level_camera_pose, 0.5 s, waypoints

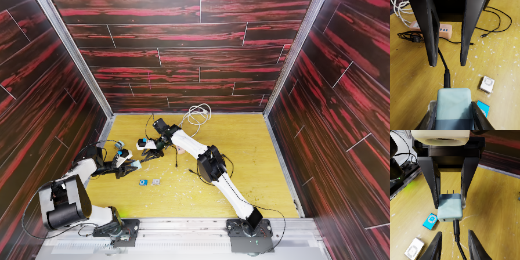R -267 756 434, -77 51 -39, -45 0 89, 33. L -322 775 397, 75 55 38, 46 -2 -89, 41. Camera 891, -1 78 63, 100 1 0
R433689359423551461455500589033 L419694349575555538546498411041

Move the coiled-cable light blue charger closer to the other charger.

R430695358424551460455502589032 L419694349574555538547498412000
